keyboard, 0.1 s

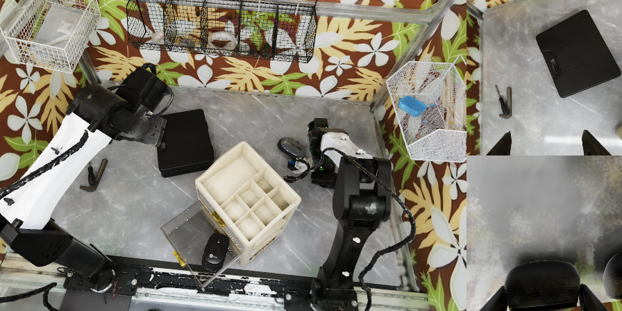R 338 865 441, 37 93 -2, 26 -9 96, 61. L -208 583 426, -13 84 53, 96 23 -15, 66. Camera 887, 2 86 52, 100 -3 0

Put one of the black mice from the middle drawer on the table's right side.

R> z20
